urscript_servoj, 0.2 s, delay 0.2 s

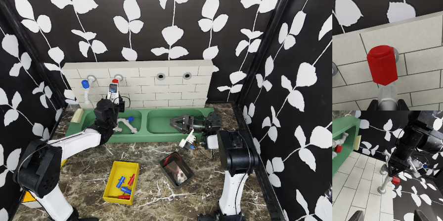R joints 5 111 51 74 -79 -98, 378 -111 222, 12 99 5, -36 0 93, 56. L joints -25 99 63 36 -26 12, 505 160 292, 100 4 -2, 3 -98 -20, 21. Camera -143 -71 889, 67 -1 -74, -1 -100 0
servoj([0.0959, 1.9382, 0.8836, 1.2940, -1.3859, -1.7063]) # right
rq_move(103) # right
servoj([-0.4277, 1.7349, 1.0937, 0.6356, -0.4508, 0.2160]) # left
rq_move(197) # left

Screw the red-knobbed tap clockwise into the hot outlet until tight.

servoj([-0.4240, 1.7411, 1.1022, 0.6238, -0.4357, 0.1949]) # left
rq_move(103) # left
